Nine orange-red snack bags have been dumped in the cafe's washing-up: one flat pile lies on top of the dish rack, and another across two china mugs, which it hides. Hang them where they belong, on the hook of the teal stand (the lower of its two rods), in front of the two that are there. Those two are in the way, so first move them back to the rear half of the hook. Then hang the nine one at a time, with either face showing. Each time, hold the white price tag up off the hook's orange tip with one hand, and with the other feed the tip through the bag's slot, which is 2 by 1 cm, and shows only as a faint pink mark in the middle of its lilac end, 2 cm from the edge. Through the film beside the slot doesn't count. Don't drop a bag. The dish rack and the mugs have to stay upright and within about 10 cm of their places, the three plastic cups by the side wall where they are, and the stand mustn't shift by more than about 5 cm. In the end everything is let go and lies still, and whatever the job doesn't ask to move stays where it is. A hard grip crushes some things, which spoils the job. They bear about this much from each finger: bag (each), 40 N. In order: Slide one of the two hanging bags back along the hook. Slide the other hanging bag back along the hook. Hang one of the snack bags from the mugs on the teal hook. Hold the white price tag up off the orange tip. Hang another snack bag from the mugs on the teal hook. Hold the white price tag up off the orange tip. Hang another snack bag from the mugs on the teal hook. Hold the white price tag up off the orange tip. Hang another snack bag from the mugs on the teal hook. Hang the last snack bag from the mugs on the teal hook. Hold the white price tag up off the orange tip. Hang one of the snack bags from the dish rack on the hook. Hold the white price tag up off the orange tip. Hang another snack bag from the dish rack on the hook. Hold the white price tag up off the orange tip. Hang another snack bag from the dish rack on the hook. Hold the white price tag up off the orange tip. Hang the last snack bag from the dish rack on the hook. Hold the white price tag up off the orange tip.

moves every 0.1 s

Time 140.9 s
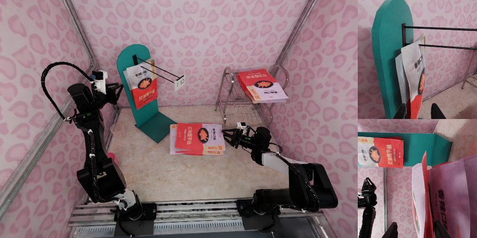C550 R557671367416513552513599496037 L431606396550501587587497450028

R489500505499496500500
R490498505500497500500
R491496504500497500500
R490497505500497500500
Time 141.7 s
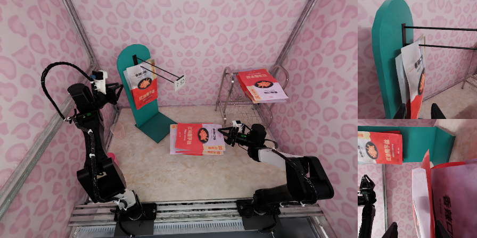C550 R553671370413514548513599495037 L431606396550501587587497450028

R500500502503499506500
R500502500505499508494
R501502496505499510494
R500499494505498508488
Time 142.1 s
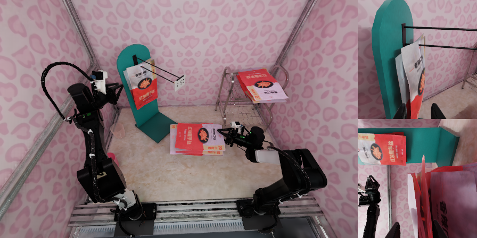C550 R552673371412507548506600497030 L431606396550501587587497450028

R500494495505499505488
R501491496505499502488
R501495496503499501488
R501499496501499501490
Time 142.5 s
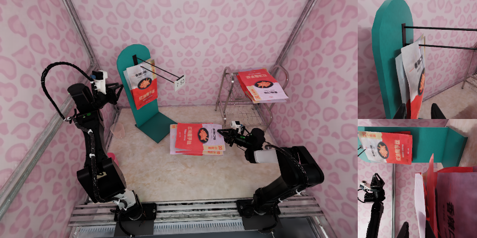C550 R552671371412502548503600501012 L431606396550501587587497450028

R501501496500499500492
R501501497
R501501498
R501501498
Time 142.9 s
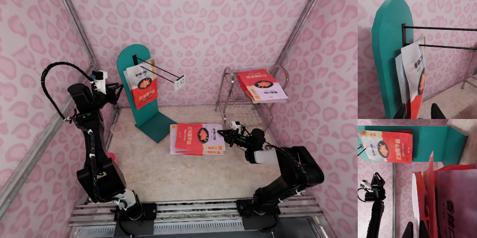C550 R552671370412502547503600501005 L431606396550501587587497450028

hold
R500500499500500500506
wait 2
R501493499501500501500 L511505490502501503500
R502486498 L522509481503501505500
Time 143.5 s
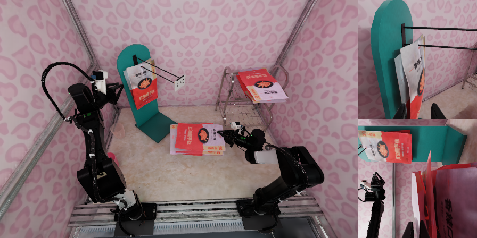C550 R552672370412502547503600500005 L431606396550501587587498450028

R502480498502500503500 L532514472505501507500
R501481499502500503500 L527509474505501507500
R501478500502500503500 L525506474507500509500
R501475500502501504500 L524510475507499509500
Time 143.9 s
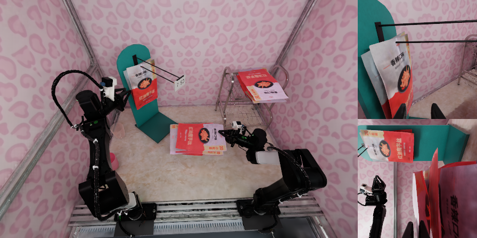C550 R553669369412502547502600500005 L442609388553500585585506448028

R502469500503501504500 L529519472506499509500
R501471501504501504500 L523515478505499508500
R499473500503504504500 L521511478506499509500
R498473499502506504500 L522513477506499509500
